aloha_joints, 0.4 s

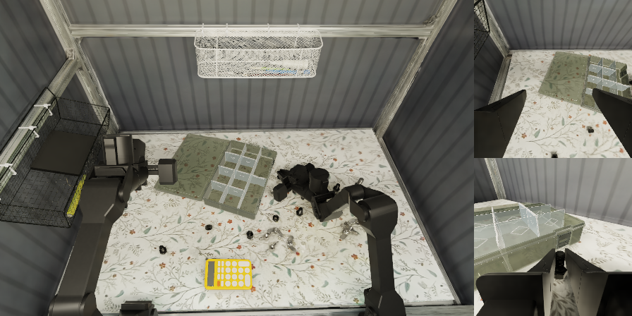R joints 14 131 55 60 -22 -6, 501 -112 42, 78 58 -24, 59 -80 0, 10. L joints -1 69 74 -45 0 0, 349 297 292, 76 -2 -65, -2 -100 1, 86. Camera -116 66 887, 63 -1 -77, -2 -100 0
[-0.017, 1.207, 1.285, -0.780, 0.006, -0.007, 1.00, 0.248, 2.279, 0.966, 1.050, -0.377, -0.098, 0.12]

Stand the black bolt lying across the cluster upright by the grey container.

[-0.017, 1.207, 1.285, -0.780, 0.006, -0.007, 1.00, 0.244, 2.361, 0.964, 1.207, -0.394, -0.083, 0.03]
